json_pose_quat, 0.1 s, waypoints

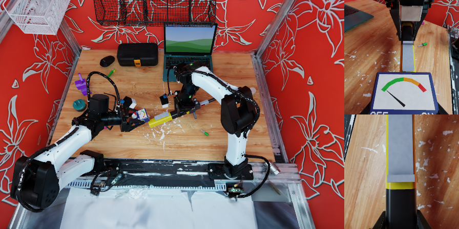R 253 -59 107, -31 30 -90, 92 33 -21, 33. L 204 115 133, 25 -88 -40, -91 -36 21, 60. Camera -154 -33 869, 46 0 -89, 2 -100 1
{"right": {"position": [0.253, -0.059, 0.107], "rotation": [0.219, -0.579, -0.785, -0.030], "gripper": 0.033}, "left": {"position": [0.204, 0.115, 0.133], "rotation": [0.376, 0.722, -0.424, 0.397], "gripper": 0.060}}

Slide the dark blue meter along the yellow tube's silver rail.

{"right": {"position": [0.255, -0.059, 0.105], "rotation": [0.216, -0.581, -0.784, -0.028], "gripper": 0.021}, "left": {"position": [0.205, 0.102, 0.131], "rotation": [0.387, 0.716, -0.428, 0.394], "gripper": 0.053}}
